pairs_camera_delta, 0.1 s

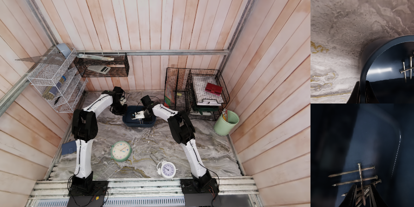R -91 107 1018, -40 36 84, -19 -93 31, 19. L -230 80 1006, 19 53 83, 98 -8 -17, 5. Camera 882, -1 -63 -77

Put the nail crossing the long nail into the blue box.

R: position x=+9 y=-17 z=-31 rotation rx=-0.3 ry=+0.5 rz=-0.4 grip=+2 | L: position x=-1 y=+4 z=+2 rotation rx=-0.7 ry=-1.0 rz=-0.1 grip=-5
